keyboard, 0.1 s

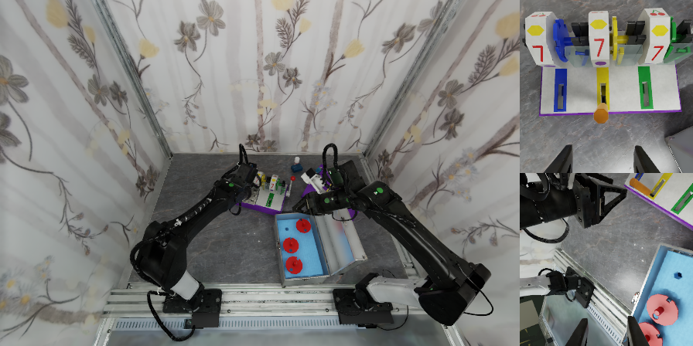R 132 604 345, -73 67 15, 67 66 34, 31. L -38 721 483, 19 82 55, 94 1 -33, 48. Camera 901, 1 77 63, 100 -1 0

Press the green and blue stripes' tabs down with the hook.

L> d1 f3 w2
